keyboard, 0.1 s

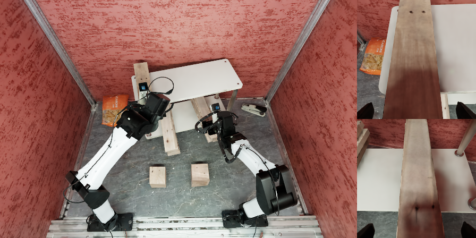R 157 825 539, -22 56 80, 96 0 26, 92. L -137 630 484, -18 55 81, 98 1 21, 85. Camera 1005, -1 83 56, 100 2 0

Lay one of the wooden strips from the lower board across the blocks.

-
